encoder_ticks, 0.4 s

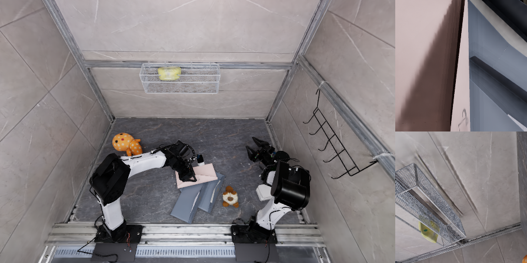R joints -24 98 28 70 -54 112, 399 -336 169, 87 50 -1, -20 32 -93, 64. L joints -40 106 69 -32 32 25, 249 -28 71, -12 -60 -79, -93 -21 31, 37. Camera -141 -40 894, 65 -1 -76, 0 -100 1
1777,3166,2370,2841,1431,3322,64,1588,3259,2829,1686,2412,2336,37

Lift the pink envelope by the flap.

1777,3166,2370,2839,1431,3322,63,1569,3298,2813,1767,2404,2295,37
